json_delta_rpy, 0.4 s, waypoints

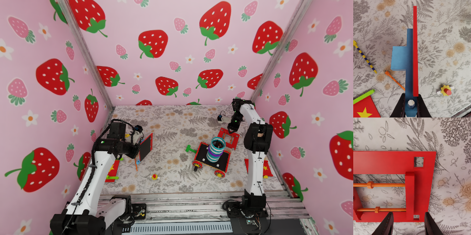R 468 -344 55, -1 -1 -100, 87 -50 0, 40. L 252 257 190, 45 -26 -86, -49 -87 0, 14. Camera -132 66 863, 67 -2 -74, -2 -100 1

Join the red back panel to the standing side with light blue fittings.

{"right": {"position": {"x": -101.7, "y": -42.7, "z": 23.0}, "rotation": {"roll": 7.7, "pitch": -9.6, "yaw": -25.0}}, "left": {"position": {"x": -0.1, "y": 0.0, "z": -0.1}, "grip": 0.00}}
